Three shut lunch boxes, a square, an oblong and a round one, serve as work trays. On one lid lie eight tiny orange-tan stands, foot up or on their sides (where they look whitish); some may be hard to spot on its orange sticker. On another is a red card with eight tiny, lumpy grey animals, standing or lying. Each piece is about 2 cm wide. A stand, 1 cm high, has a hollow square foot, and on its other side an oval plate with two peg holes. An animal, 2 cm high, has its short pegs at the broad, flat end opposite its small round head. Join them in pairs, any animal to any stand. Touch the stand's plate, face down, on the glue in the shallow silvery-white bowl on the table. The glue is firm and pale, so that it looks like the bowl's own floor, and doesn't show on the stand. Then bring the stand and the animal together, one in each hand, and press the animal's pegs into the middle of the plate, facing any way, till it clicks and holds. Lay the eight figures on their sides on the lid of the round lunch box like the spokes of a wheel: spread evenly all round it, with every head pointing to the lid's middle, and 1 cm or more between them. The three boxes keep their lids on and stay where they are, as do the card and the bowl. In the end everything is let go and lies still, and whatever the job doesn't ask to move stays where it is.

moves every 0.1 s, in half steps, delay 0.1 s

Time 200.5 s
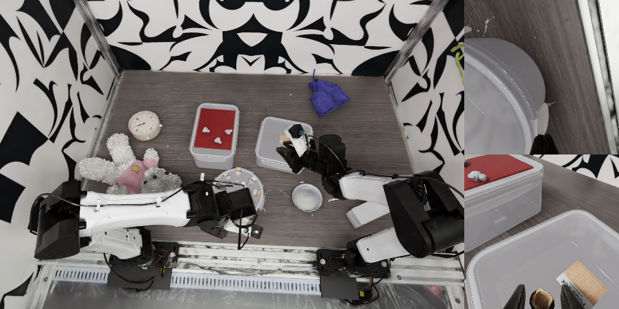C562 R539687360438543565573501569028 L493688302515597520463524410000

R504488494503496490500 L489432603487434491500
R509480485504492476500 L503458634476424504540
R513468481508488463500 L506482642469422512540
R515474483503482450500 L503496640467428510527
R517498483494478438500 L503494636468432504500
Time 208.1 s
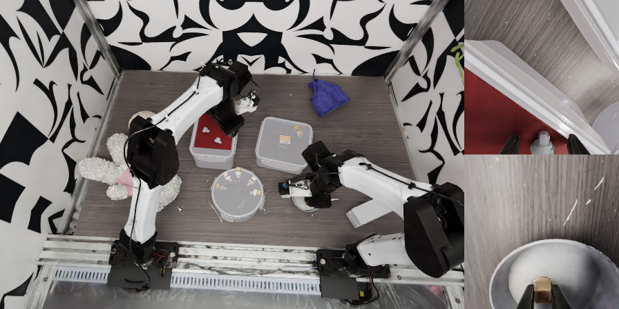C562 R560706318490599497505504600012 L497681370507600504557500417041

R499508518
R499508516
R497508516
R497508516
R495488522518494503490 L500498500500500500460
R492470531532486504490 L500498500500500500460
R469424544558462502490 L500498500500500500481
R445384554578438499490 L500498502500500500481
R418368562584420490490 L506480498500490494481
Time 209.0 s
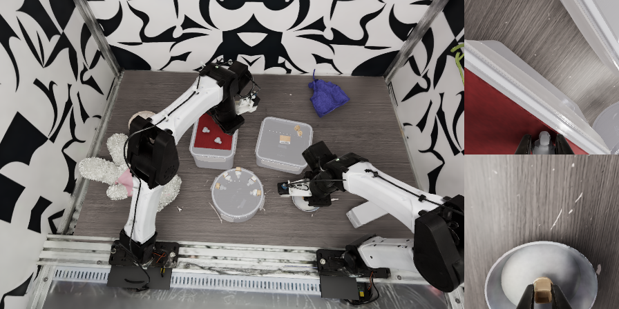C562 R556700321487599511495488599012 L497681370507600504557500417020

R405368573581416481490 L510462493501480486490
R397374579574422471490 L523444480490454473490
R395376581574428469490 L534428468481432461490
R395374581572438467490 L541436455463410456490
R395368579572446467490 L543452449447398457490
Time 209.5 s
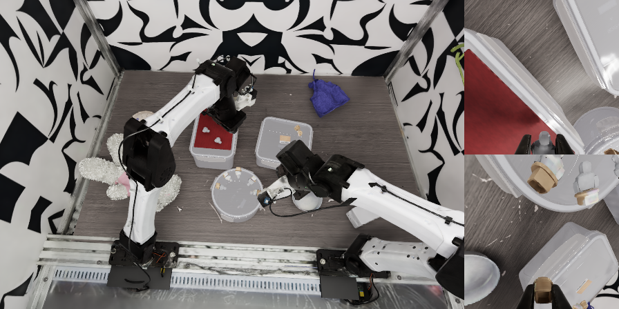C562 R535678329480588543444454569012 L500675368517599504573490432020

R401376575566458473490 L542466445431392463490
R410388566559468478490 L544474443419388465490
R440424558541482483490 L538472443412390472490
R459452553529494488490 L536470443406392476490
R483470541520500493490 L531468450415408482490
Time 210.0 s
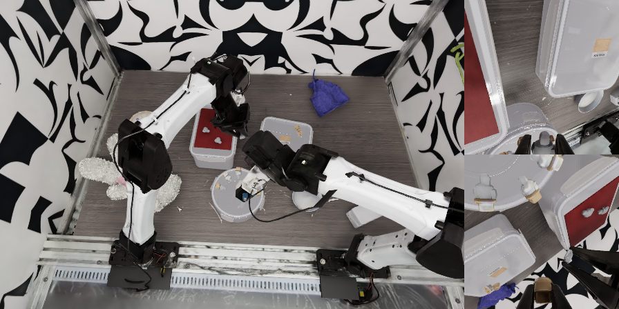C562 R516661339478576561422448536012 L509669359540590485591459497020

R492474531516502497490 L527470452421424487490
R495470522514502501490 L517466459445450490490
R495468520514502503490 L512464463463470492490
R495470520512502503490 L504470472480484493490
R495470520512502505490 L501478482488492495490
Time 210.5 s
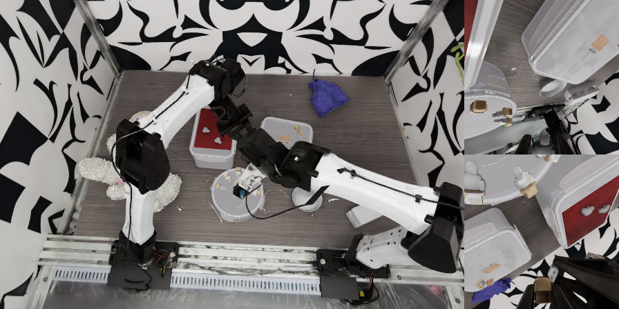C562 R515661341481575563420451534012 L513666352553581473581462544020

R495474516510502505490 L497486486490496497490
R497482512508502503490 L497492490492498497490
R501488508 L497494490492498497490
R500492504 L497494490494498496490
R500496502 L497494492494500498490
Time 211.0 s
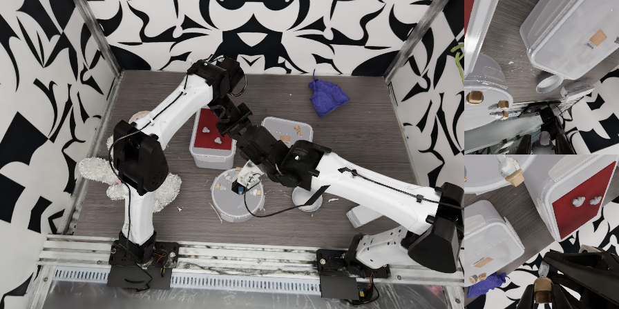C562 R514658343480571567421448532012 L513664351554579472580462547020

L498494494
L500492498
L500494502
L502494504
L502496504
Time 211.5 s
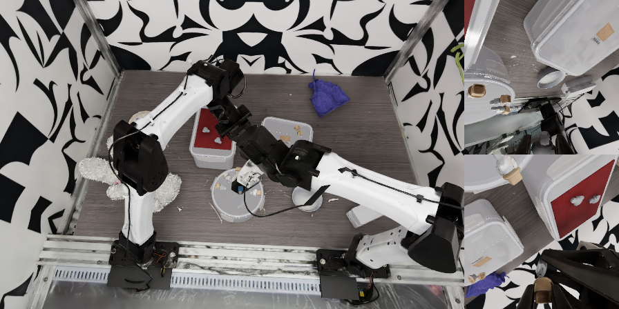C562 R514658343480571567421448532012 L513664349554578470580463548020

L500498504
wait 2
R502498500 L500500500
L500500498500502500490
R502498500 L500500496
R502500500 L500498494498502498490
L500498494
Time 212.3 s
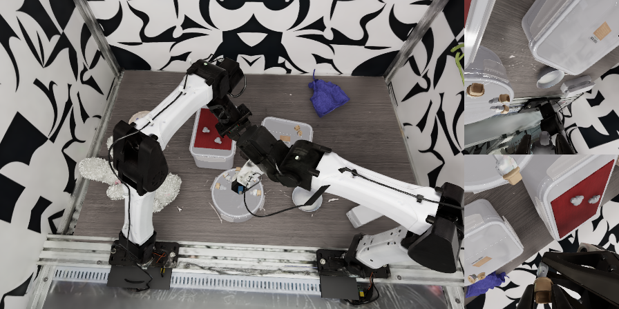C562 R514658343480571567421448532012 L513663350555578470579463548020

L500500494
L500500496
L500500496
hold
hold
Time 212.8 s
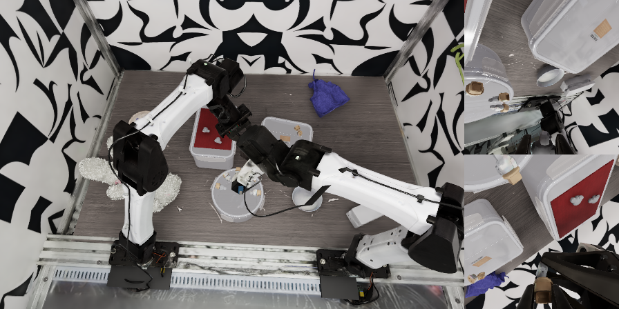C562 R514658343480571567421447531012 L513663349555578469579462548020

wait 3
R502502500500502498490 L500500496
R504502500 L499500492496502500490
R504504500 L501496488494502498490
R506504500 L503492484492502497490
R506506500 L505490484492502495490
R506506500 L507488482491502493490
R506506500500502496490 L507490483491502493490
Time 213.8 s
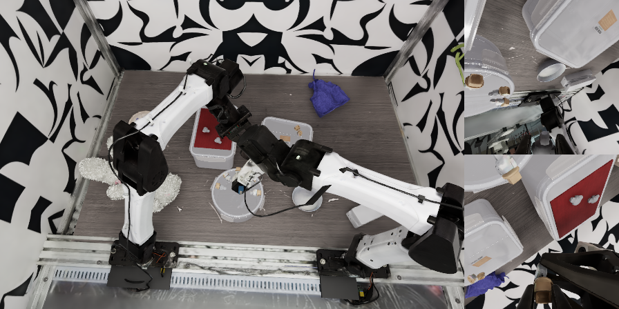C562 R514658343479571567421447531012 L513662347556576466579463548020

R506506500 L507488483491502493490
R504506502 L505492486492502495490
R504506500 L503494490494502496490
R504506500 L503496492
R502506500 L502498494
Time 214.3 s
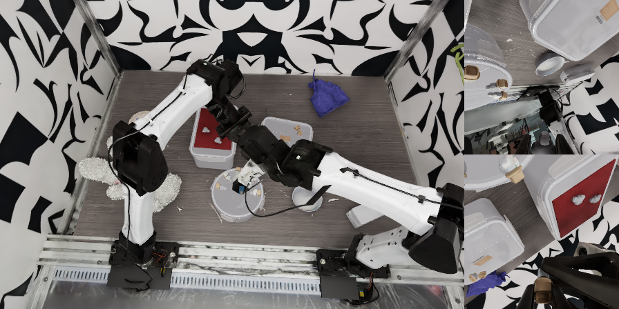C562 R514658343480571567421448532012 L514661346558573463579462549020

R502506500 L502498496
R504506500 L502500496
R504506500 L502500496
R504506500 L502498496
R502504500 L502498496
R502504500 L502498496
R502504500 L502500496
R502504500 L502498496
R502504500
R502504500
R502504500
R502504500
R502504500
R502504500
R502504500
R502504500
R502504500
R502504500
R502504500
R502504500
R502504500
R494488498502498504490 L497514516506498504490
R486472497505496510490 L492530535513496509490
R486474497505496510522 L492528533513496509490
R488474497505496510522 L492528533513498509490
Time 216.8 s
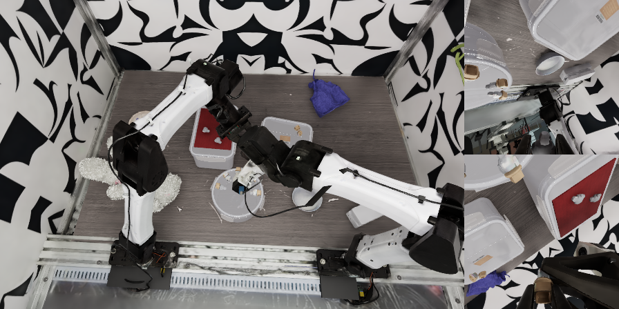C562 R515658343480571568421448532014 L514661346558573463579462549020

R488474499505496510517 L492528533513498509490
R484472499505496512500 L494528534513498507490
R482472499505496514500 L494530534515498507490
R482470499505496514500 L494530534515498507490
R484468499505496514500 L494530534515498507490
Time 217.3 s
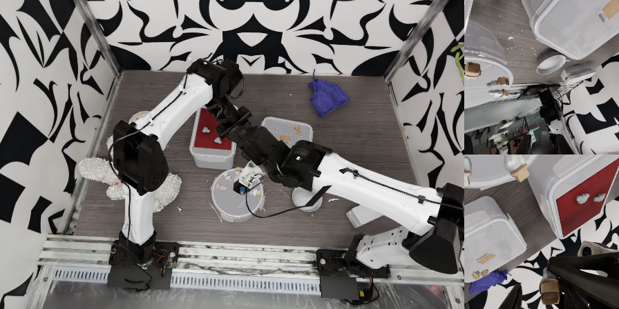C562 R515658343482571568420449532033 L514661345557573463579463549020

R486468495505496514500 L496528532513498507490
R489462489507494514500 L494526528510498505490
R491460481507492516500 L493520522506496504490
R490462477507492516500 L491514521504496504490
R492468474505490512500 L491516519
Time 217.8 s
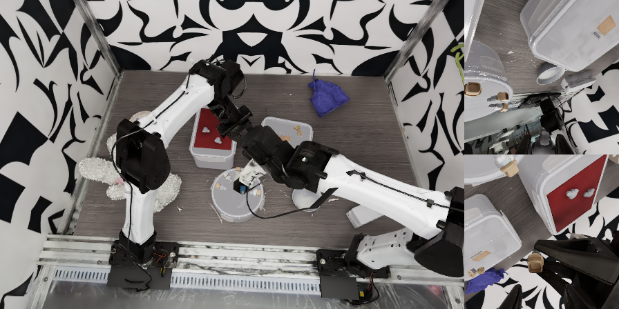C562 R515654342478568570422444530033 L514664349556576466579463548020

R493480478503492510500 L493516515
R493488482500492506500 L493512513
R491496487500494504500 L495504510
R491498489500494504500 L495502508
R491498491500494504500 L495502508
